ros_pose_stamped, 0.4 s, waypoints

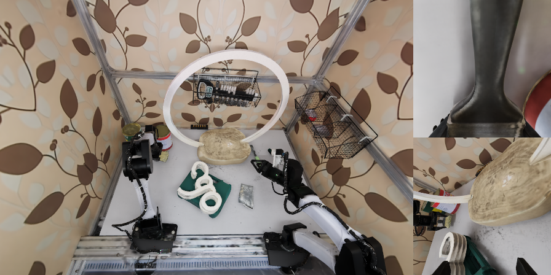R 298 -154 201, 71 61 -35, 20 -66 -72, 59. L 411 394 30, 24 -1 -97, 97 1 24, 56. Camera -176 90 909, 66 1 -75, 7 -100 4
right_pose: {position: {x: 0.2979, y: -0.1543, z: 0.2007}, orientation: {x: -0.820, y: 0.072, z: -0.398, w: 0.406}}
right_gripper: {position: 0.0592}
left_pose: {position: {x: 0.4110, y: 0.3937, z: 0.0302}, orientation: {x: 0.701, y: 0.703, z: 0.079, w: 0.090}}
left_gripper: {position: 0.0558}

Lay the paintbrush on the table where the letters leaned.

right_pose: {position: {x: 0.2973, y: -0.1567, z: 0.1988}, orientation: {x: -0.820, y: 0.078, z: -0.398, w: 0.403}}
right_gripper: {position: 0.0603}
left_pose: {position: {x: 0.4027, y: 0.4008, z: 0.0196}, orientation: {x: 0.694, y: 0.714, z: 0.063, w: 0.065}}
left_gripper: {position: 0.0498}
